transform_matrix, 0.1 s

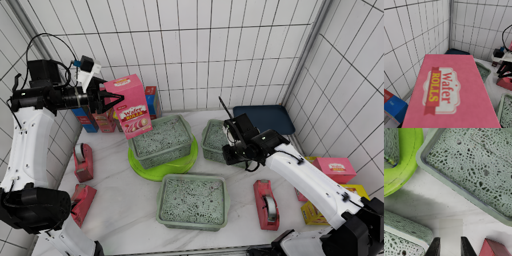R 309 -169 197, 48 13 -87, 24 -97 -1, 22. L 417 200 423, 41 -87 -25, -90 -43 2, 62. Camera -94 -15 818, 66 -2 -75, -6 -100 -2
right matrix: 0.841 0.244 0.483 0.309 0.209 -0.970 0.127 -0.169 0.499 -0.006 -0.866 0.197; gripper: 0.022
left matrix: 0.127 -0.901 0.414 0.417 -0.220 -0.433 -0.874 0.200 0.967 0.020 -0.253 0.423; gripper: 0.062

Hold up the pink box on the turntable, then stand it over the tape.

right matrix: 0.793 0.270 0.546 0.328 0.217 -0.963 0.161 -0.140 0.569 -0.010 -0.822 0.208; gripper: 0.016
left matrix: 0.114 -0.910 0.398 0.387 -0.205 -0.414 -0.887 0.213 0.972 0.020 -0.234 0.430; gripper: 0.052
